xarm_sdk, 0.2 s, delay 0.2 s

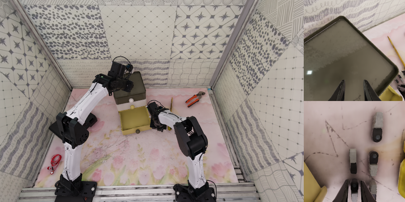R 376 -113 15, 25 -3 -97, -11 -99 0, 21. L 522 72 253, 62 -28 -73, -40 -91 0, 31. Camera -91 -79 908, 61 2 -79, 4 -100 1
right.set_servo_cartesian([375.9, -113.0, 15.3, 179.8, -14.4, -6.2])
right.set_gripper_position(189)
left.set_servo_cartesian([522.2, 72.2, 252.6, 179.7, -42.9, -23.7])
left.set_gripper_position(282)

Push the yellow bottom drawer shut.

right.set_servo_cartesian([366.3, -102.7, 76.4, 186.7, -19.6, -13.7])
right.set_gripper_position(186)
left.set_servo_cartesian([521.8, 71.8, 229.0, 179.6, -42.6, -23.5])
left.set_gripper_position(290)
